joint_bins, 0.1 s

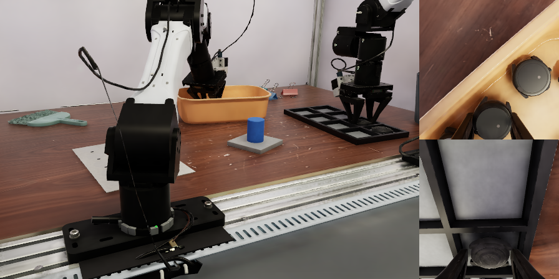R joints 2 85 44 -49 1 6, 220 -295 17, -1 0 -100, -11 -99 0, 47. L joints -30 149 136 -53 11 22, 493 -22 27, 24 -35 -91, -82 -57 0, 38. Camera -429 419 266, 86 -41 -32, -43 -90 0

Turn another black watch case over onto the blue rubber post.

128 128 128 128 128 128 124 128 130 130 126 128 128 86
